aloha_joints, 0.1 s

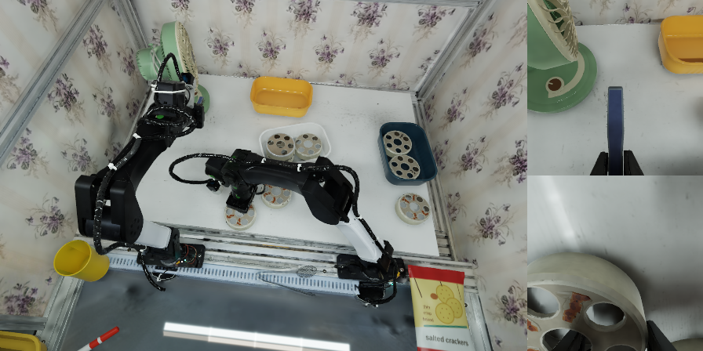R joints 65 132 106 -66 -1 -8, 175 97 27, -1 0 -100, 96 -28 -1, 42. L joints -7 80 61 -20 1 0, 406 260 207, 78 -9 -62, -11 -99 0, 10. Camera -196 8 894, 49 3 -87, 7 -100 0
[-0.122, 1.390, 1.064, -0.354, 0.021, -0.001, 0.11, 1.126, 2.308, 1.856, -1.150, -0.011, -0.133, 0.47]

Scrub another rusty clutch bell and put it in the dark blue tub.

[-0.122, 1.390, 1.064, -0.354, 0.021, -0.001, 0.00, 1.129, 2.304, 1.882, -1.188, -0.004, -0.130, 0.00]
